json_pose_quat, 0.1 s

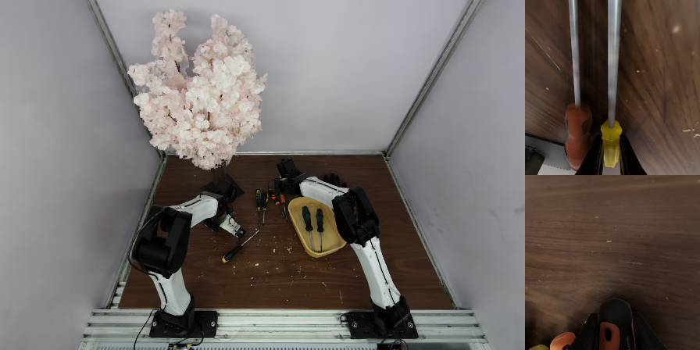R 533 -17 18, 55 20 -81, 12 -98 -16, 29. L 353 241 21, 25 13 -96, -83 54 -15, 15. Camera -116 65 881, 64 0 -77, 0 -100 0
{"right": {"position": [0.533, -0.017, 0.018], "rotation": [0.093, -0.951, -0.036, -0.291], "gripper": 0.029}, "left": {"position": [0.353, 0.241, 0.021], "rotation": [0.145, -0.479, 0.866, -0.003], "gripper": 0.015}}

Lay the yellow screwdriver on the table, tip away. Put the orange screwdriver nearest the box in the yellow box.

{"right": {"position": [0.532, -0.012, 0.045], "rotation": [0.093, -0.952, -0.036, -0.291], "gripper": 0.015}, "left": {"position": [0.352, 0.241, 0.044], "rotation": [0.145, -0.480, 0.865, -0.003], "gripper": 0.003}}
